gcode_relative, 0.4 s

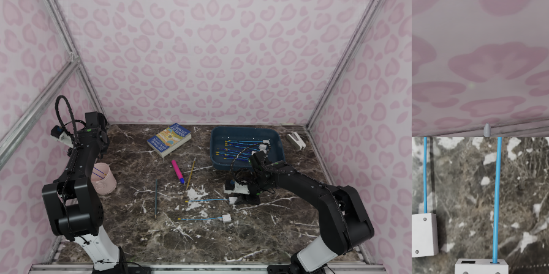R 256 -111 76, -4 55 -84, 100 4 -2, 24. L 374 525 218, 13 82 -56, 99 -16 0, 1. Camera -133 39 890, 66 -3 -75, -2 -100 3

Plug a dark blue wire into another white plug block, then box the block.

T1 G91 G1 X35.6 Y51.2 Z30.4 A0.3 B16.9 C-14.5 S12.2
T2 G91 G1 X-1.9 Y-45.1 Z27.7 A-0.1 B7.5 C-20.8 S0.0
